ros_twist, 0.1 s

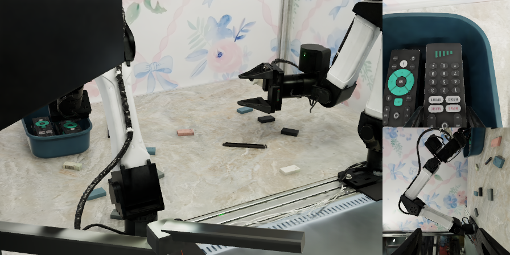R 248 -79 172, 26 96 -1, 0 -1 -100, 64. L 531 284 57, 64 -7 -76, -12 -99 0, 44. Camera -829 658 639, 80 -44 -40, -48 -88 1

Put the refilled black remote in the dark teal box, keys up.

right_twist: {linear: {x: 0.000, y: 0.000, z: 0.000}, angular: {x: 0.00, y: 0.00, z: 0.00}}
right_gripper: {position: 0.065}
left_twist: {linear: {x: 0.000, y: 0.000, z: 0.000}, angular: {x: 0.00, y: 0.00, z: 0.00}}
left_gripper: {position: 0.032}
